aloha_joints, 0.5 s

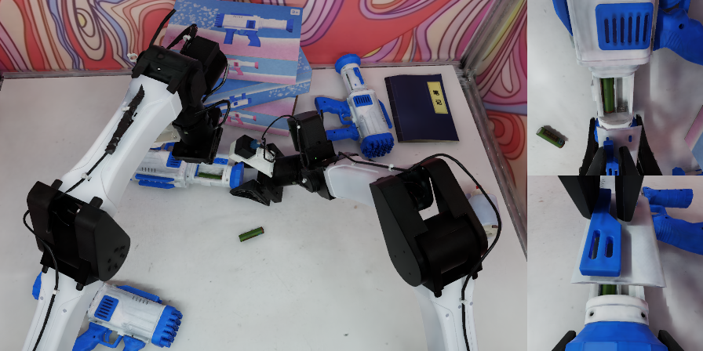R joints 23 134 82 5 -48 -39, 444 10 28, 14 86 -49, 99 -16 1, 59. L joints -27 148 152 -88 7 -105, 446 62 108, 3 -14 -99, 98 -19 6, 11. Camera 20 -17 795, 49 -3 -87, -3 -100 2
[-0.468, 2.576, 2.646, -1.537, 0.129, -1.834, 0.12, 0.397, 2.337, 1.432, 0.091, -0.839, -0.678, 0.64]

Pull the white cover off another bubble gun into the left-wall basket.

[-0.470, 2.556, 2.635, -1.538, 0.131, -1.837, 0.00, 0.400, 2.350, 1.421, 0.082, -0.818, -0.667, 0.19]
